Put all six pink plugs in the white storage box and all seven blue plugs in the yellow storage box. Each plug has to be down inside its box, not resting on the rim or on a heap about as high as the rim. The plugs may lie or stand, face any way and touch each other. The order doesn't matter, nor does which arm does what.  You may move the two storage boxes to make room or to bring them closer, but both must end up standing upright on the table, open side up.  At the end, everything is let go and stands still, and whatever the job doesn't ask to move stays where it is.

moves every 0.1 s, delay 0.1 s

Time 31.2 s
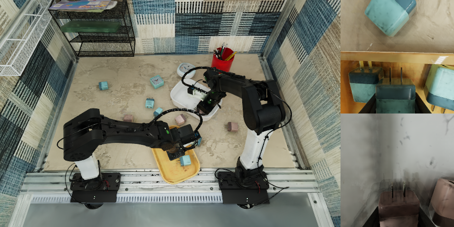C559 R533711375470595501557517581047 L503709326518595524537516408047

R505469486495500497500 L486466501499498504500
R502449488499499499500 L473451511498491501500
R499433492505499501500 L461446520497484499500
R492436482512496504514 L437464533494474500515
R486448468516492506514 L425482538492467501515
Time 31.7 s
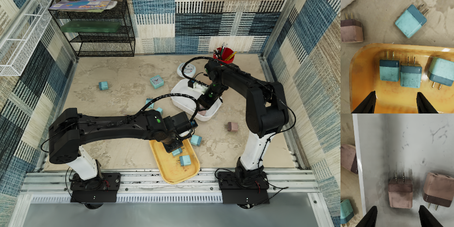C559 R532694376468595506556513582059 L496690334522594527549513414058

R484477442515488507508 L417500540490462501509
R484498429514485507500 L415511537488460500500
R483512425513481508500 L419513538489459498500
R481514430514479510500 L425511540491459496500
R486521450510484508500 L431516544494461494500
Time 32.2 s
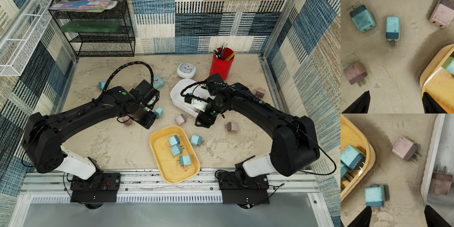C559 R526692347460591512536503593066 L464687356510595529588505453067

R492529467505489505500 L434523547497463494500
R496523488502495502500 L451538530495473497500
R497515498502498501500 L467552512492483500500
R496505502503498501500 L486545499492493500500
R497503501 L496529497495497500500
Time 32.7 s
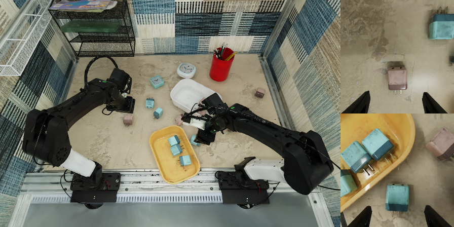C559 R525699339456589511528502596066 L444697368502596527599501486067

R499503499 L499513501498498499500
R500503498 L499510500
R500503498 L499511497497498500500
R500503498 L498511497497498500500
R501504498 L498511496496498500500
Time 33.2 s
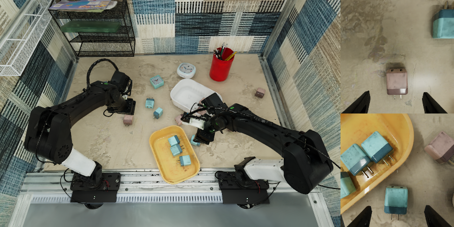C559 R524700339456589511527501596066 L444698369503596528599500487067

R502502499 L498509496496499500500
L499505497
L500502498
L500501498
hold
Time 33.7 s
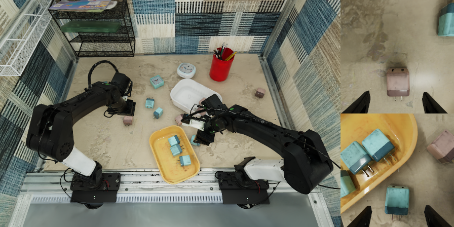C559 R524700339456589511527501596066 L444701368503597525599500489067

hold
hold
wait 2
R501510502502505502500 L503511499502501500500
R501520504505510504500 L508523500504502500500
R502530502503509503500 L507530500503502500500
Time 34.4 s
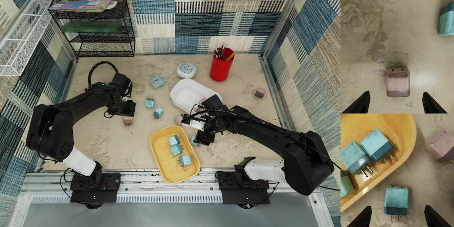C559 R525704338456589514529500596066 L443704366502597524599500489067

R500532503501507502500 L507528504504502499500
R498525504500504501500 L505521507504501499500
R499523502498503500500 L504516505503501499500
R498514502 L504508506503501499500
R497508503 L504502506503501499500
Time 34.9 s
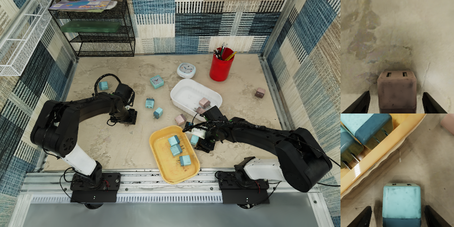C559 R527715336458590514533501594066 L443715364502597522599501488067

R497501504500502501460 L504499506503501499500
R498499503500502501460 L504498506
R506484495496502498460 L504499505
R513469488492502496460 L504499504
R510444486491499497460 L503499503
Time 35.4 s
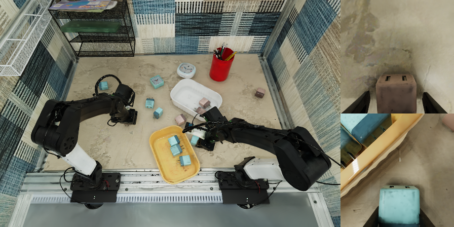C559 R528712335458590513533502594041 L444715365502597524599500488067

R504427487491497499460 L503499502
R486427478491487502490 L502499502
R473435469492479503490 L501499501
R455464451491468503490
R443487439491461504490
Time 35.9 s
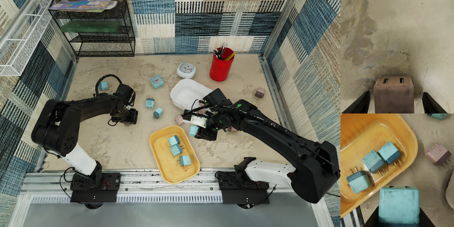C559 R521686334453588509521502598041 L444715366503597525599500487067

R440516431490460502490
R439528432491462502490
R449538447494471503490
R460547458495478502490
R477545475497488502490
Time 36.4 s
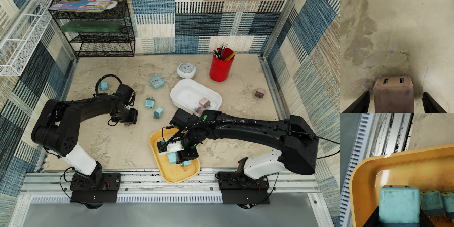C559 R500697307461588474469513594041 L444715366503597525599500487067

R485540485497493502490
R492530493498497502490 L500499501
R495525496497499501490 L499499501
R496515496
R496507496
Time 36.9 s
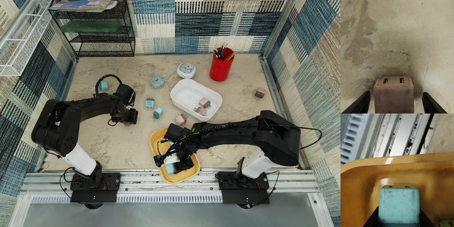C559 R499710304464589472465515592041 L444715366503597525599500487067

R496502496
R496501496
R498502495497499500490
R499502495497499499490
R499502496497499499490
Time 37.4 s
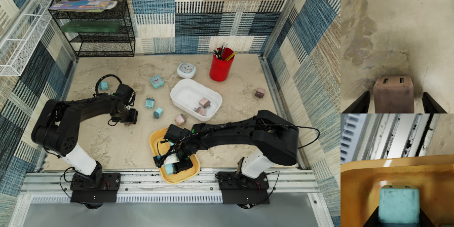C559 R498711304462588471465515592041 L444715366503597525599500487067

R499501496
R499499498
R499498499
R499498500
R499498501
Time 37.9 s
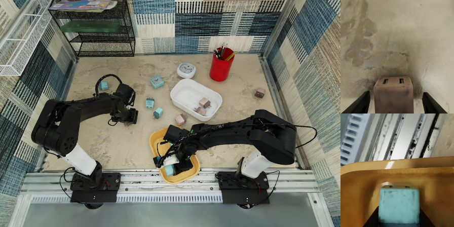C559 R498712303463588469464517592041 L445714366503597525599500487067

R499498501
R499498501
hold
hold
hold
hold
